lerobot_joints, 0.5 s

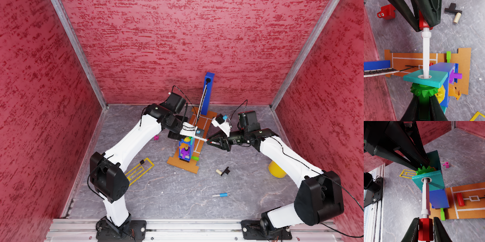R joints 17 85 65 -29 -53 -21, 311 -73 225, 16 87 -47, 89 -33 -32, 17. L joints -33 102 104 -62 16 79, 342 31 239, 25 -48 -84, -85 32 -43, 13. Camera -127 61 893, 64 -1 -77, 0 -100 1
{"right_j1.pos": 16.8, "right_j2.pos": 84.8, "right_j3.pos": 65.2, "right_j4.pos": -28.8, "right_j5.pos": -52.7, "right_j6.pos": -20.6, "right_grip.pos": 19, "left_j1.pos": -32.5, "left_j2.pos": 102.5, "left_j3.pos": 103.8, "left_j4.pos": -62.2, "left_j5.pos": 15.6, "left_j6.pos": 78.6, "left_grip.pos": 14}

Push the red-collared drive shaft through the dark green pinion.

{"right_j1.pos": 19.8, "right_j2.pos": 87.3, "right_j3.pos": 66.9, "right_j4.pos": -24.9, "right_j5.pos": -50.5, "right_j6.pos": -16.8, "right_grip.pos": 0, "left_j1.pos": -32.3, "left_j2.pos": 102.6, "left_j3.pos": 103.8, "left_j4.pos": -62.2, "left_j5.pos": 15.6, "left_j6.pos": 78.7, "left_grip.pos": 0}
